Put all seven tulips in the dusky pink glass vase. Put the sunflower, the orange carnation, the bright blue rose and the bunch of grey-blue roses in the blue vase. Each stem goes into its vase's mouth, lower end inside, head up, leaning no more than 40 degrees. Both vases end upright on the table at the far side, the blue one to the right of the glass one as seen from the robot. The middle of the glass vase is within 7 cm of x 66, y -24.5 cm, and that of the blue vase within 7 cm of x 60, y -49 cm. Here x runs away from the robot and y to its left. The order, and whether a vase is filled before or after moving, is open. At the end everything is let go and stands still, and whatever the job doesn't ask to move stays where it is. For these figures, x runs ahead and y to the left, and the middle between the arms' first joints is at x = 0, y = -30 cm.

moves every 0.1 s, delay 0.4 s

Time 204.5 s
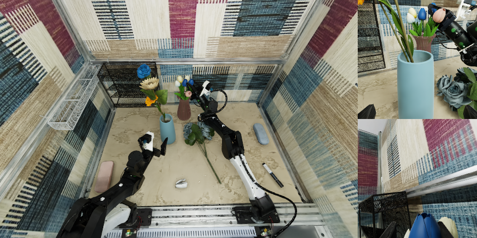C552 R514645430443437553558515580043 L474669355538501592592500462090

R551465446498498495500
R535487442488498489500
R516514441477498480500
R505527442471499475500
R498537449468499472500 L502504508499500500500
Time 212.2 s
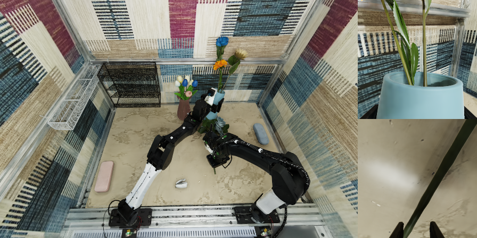C552 R549706327500600501592500539028 L558658416563492577578499437078

L503566502485500512490
L502566503485500512490
L503566503485500512490
L503566503485500512490
L502566503485500512490
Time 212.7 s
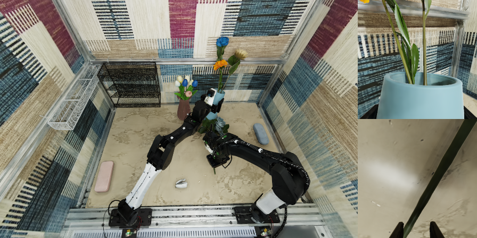C552 R549706327500600501592500539028 L558658415563490577578499437078

L502566503485500512490
L503566503485500512490
L503566503485500512490
L503566503485500512490
L500500500500500500490
hold
L500502500
L500503500
L500499500
L500495501500500500490
L501486501501500499490
L501477501502500499490
L499466500504500496490
L497455497506500494490
R501498506500504500500 L493446493510500490490
R502495511499507500500 L490438489513501486490
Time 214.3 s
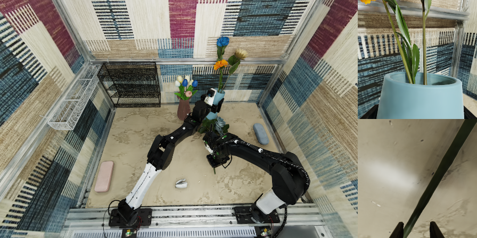C552 R549706327500600501592500539028 L558658416563490577578499437078

R504492520499513500500 L486431486516501483490
R507492524497517499500 L483424483518501480490
R509492524496519498500 L481418481518501478490
R509491524495520498500 L480413479518501477490
R509493518495518498500 L480411479517501478490
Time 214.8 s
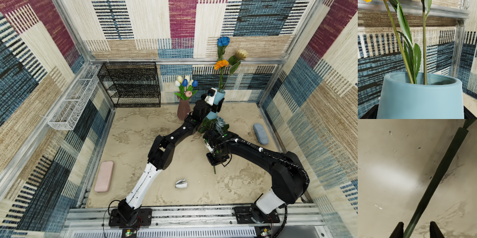C552 R548704331498600503594501533028 L558658416562489577578499437078

R508495513495515498500 L480409479517502479490
R507499502495510498500 L482410480516502481490
R505502496495506498500 L483410480515502482490
R504503493495503499500 L484411480515502483490
R503503494496502499500 L484411480515502483490
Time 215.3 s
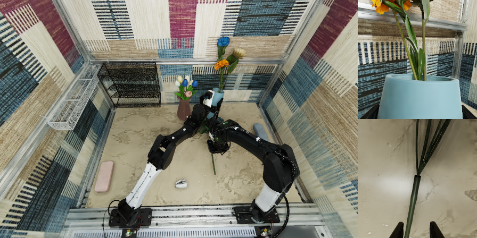C552 R549700343499600504599501513028 L557657415560479577578497438078

R503503495497501499500 L484411480515502484490
R503503496497501499500 L485411480516502484490
R502503497 L485412480516501485490
R502503498 L485413480516501486490
L485415481516501487490
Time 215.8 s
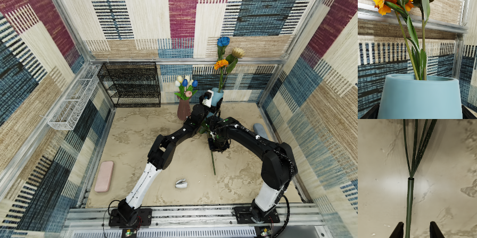C552 R550699344500600502600500506028 L556657415560478577578495438078

L486419481517500488490
L487428483516500489490
L489445487514499491490
L493465491510499494490
L497485496506500497490
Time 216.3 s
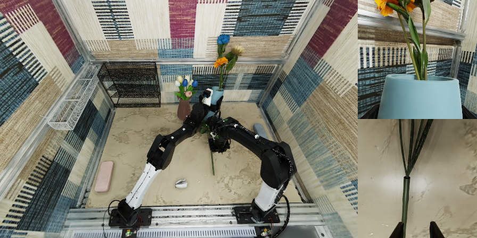C552 R551700343501600500600499505028 L555649414560474576577491437078

hold
L502505502
L502507503
L503508503
L503509503
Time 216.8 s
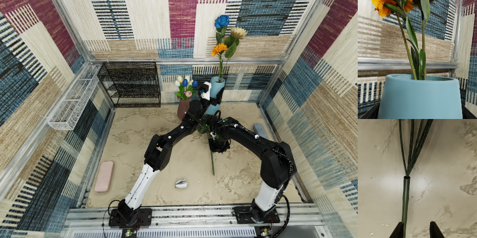C552 R551700343501600499600499505028 L552633410556459572576492436078

L503511504
L503513504498500502490
L503514504497500502490
L503514504497500502490
L503514504497500502490
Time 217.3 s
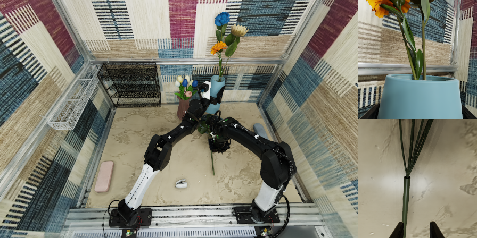C552 R551700343501600499600499505028 L552631409556457571576493435078

R497506503496501504500 L502514504497500502490
R495512506492502507500 L503513504497500502490
R492522509487504512500 L503513504497500502490
R489531509483504515500 L503511503
R486532504484503514500 L501508502
R484529501488502513500 L500503500
R484521499493500510500 L499498499
R486516499496499509500 L499497499
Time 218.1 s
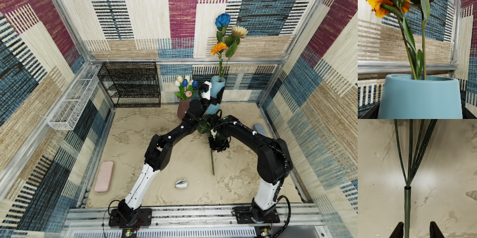C552 R551704346494599492600506500028 L552633410557459571576493435078

R492512498497499506500 L499498499
R495509497497499504500 L499498499
R498507495497499502500 L499498499
R498507495497499501500 L499497499
R499507495 L499498499
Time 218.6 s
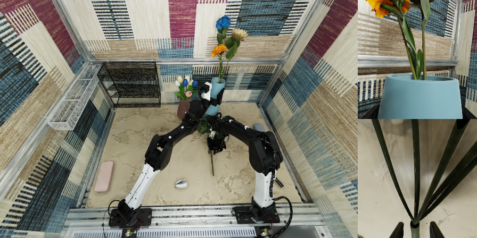C552 R547713348481596480598518494028 L553635411557461572576493436078

R499507495 L499498499
R499505495 L499498499
R500505495 L499498499
R500504495 L499498499
R500504496 L499497499
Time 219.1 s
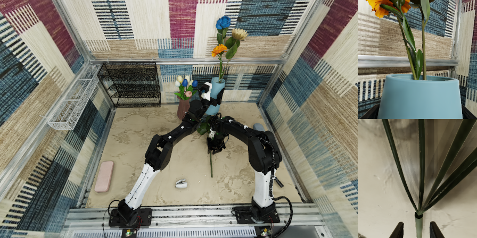C552 R546714348480596480598519494028 L553635411557461572576493436078

R500503496 L498496499
R500503496 L498496499
R500503496 L499496499
R500503496 L499496499
R500503497 L499496499
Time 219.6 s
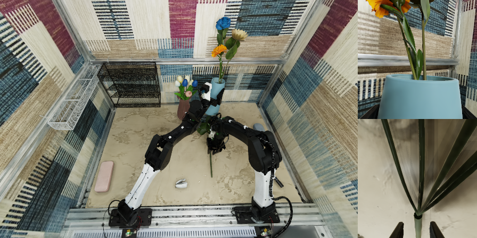C552 R546714348479596480598520494028 L553635411557461572576493436078

R500502497 L499496499
R500502497 L499496499
R500502497 L499497500
R500502497 L499497500
R500502497 L499497500
R500502497 L499497499
R500502497 L499497499
R501502498 L500497499
R501502498 L500497500
R500502498 L499497500
R500502497 L499497500
R500502497 L500497499
R500504498502500498491 L500497499
R500506498505501495491 L499497500
R501507499509502492495 L499498500
R501509500512503488500 L500497499
R501508501512503487500 L500497499
R501506503512504488500 L500498500
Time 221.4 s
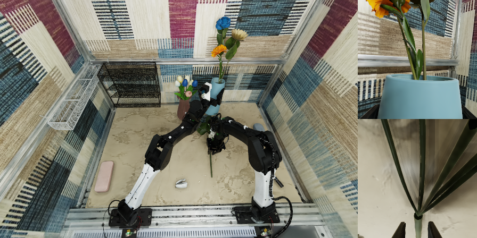C552 R546715347479596480598520495022 L553635410557461572576493436078

R501502504509503492500 L499498500
R501499505507503495500 L500498500
R501499504505502496500 L500498499
R501499503504502497500 L500498499
R501499503504502497500 L499498500
